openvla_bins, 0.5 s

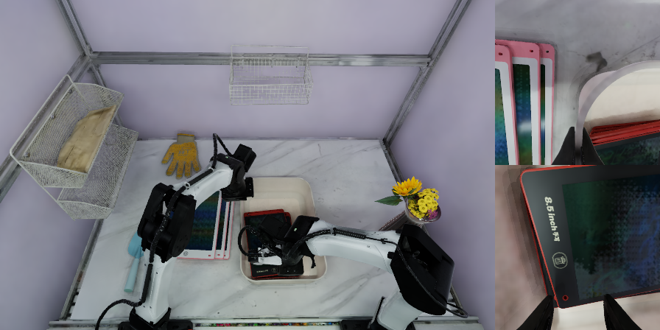R 116 293 848, -1 52 85, -2 -85 52, 46. L -22 111 978, 12 44 89, 99 -10 -9, 4. Camera 895, 1 -63 -77

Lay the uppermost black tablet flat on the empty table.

128 131 132 128 128 128 125 128 128 128 128 128 128 0
